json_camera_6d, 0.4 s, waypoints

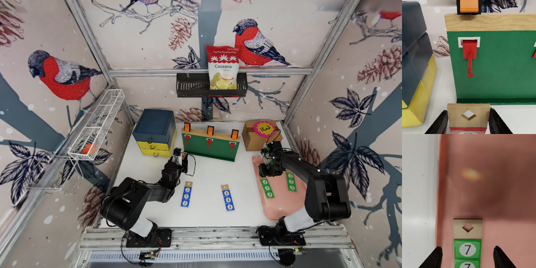R 362 222 912, -1 50 86, 99 -10 7, 58. L -101 118 898, 22 -60 77, 97 17 -14, 42. Camera 899, -1 -64 -77
{"right": {"position": [0.362, 0.222, 0.912], "rotation": [-0.118, -0.858, 0.500, 0.993, -0.099, 0.065], "gripper": 0.058}, "left": {"position": [-0.101, 0.118, 0.898], "rotation": [0.049, -0.784, -0.619, 0.975, 0.172, -0.140], "gripper": 0.042}}

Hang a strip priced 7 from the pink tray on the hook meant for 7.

{"right": {"position": [0.362, 0.222, 0.912], "rotation": [-0.118, -0.859, 0.499, 0.993, -0.099, 0.065], "gripper": 0.058}, "left": {"position": [-0.099, 0.096, 0.883], "rotation": [0.019, -0.736, -0.677, 0.975, 0.163, -0.150], "gripper": 0.036}}
